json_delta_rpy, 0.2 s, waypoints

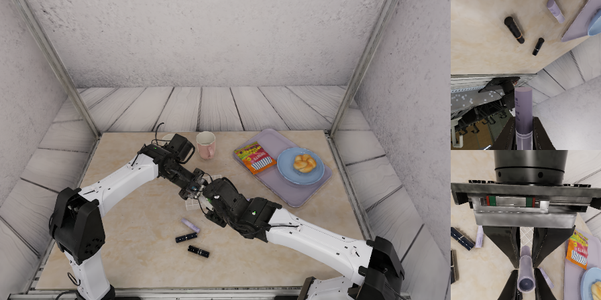R 256 -24 216, 65 36 -67, 73 -53 43, 17. L 281 -12 188, -22 -75 -62, 72 -55 41, 16. Camera -129 -57 884, 66 0 -75, 0 -100 0

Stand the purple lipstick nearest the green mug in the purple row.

{"right": {"grip": 0.12}, "left": {"position": {"x": 0.1, "y": -0.1, "z": 0.1}, "grip": 0.00}}
